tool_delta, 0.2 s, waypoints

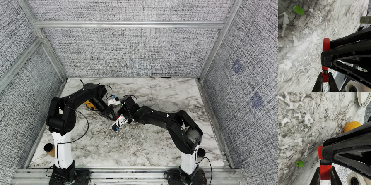R -117 785 468, -56 73 39, -62 -69 38, 16. L -153 785 437, 61 70 -38, 61 -71 -35, 7. Camera 893, 0 77 64, 100 0 0

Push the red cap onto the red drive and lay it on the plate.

R533497500501512497484 L529502493501514513493
